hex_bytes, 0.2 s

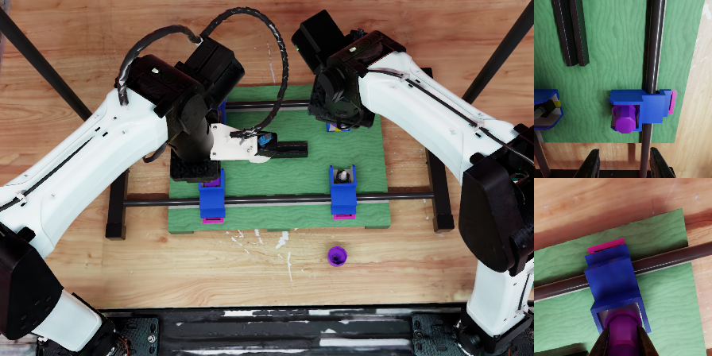R 102 765 374, 5 97 22, 97 1 -25, 21. L -118 719 265, 3 100 1, 2 1 -100, 37. Camera 846, -3 95 32, 100 3 0

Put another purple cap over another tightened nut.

7F87FD81580B80C810E47800800800800800800993
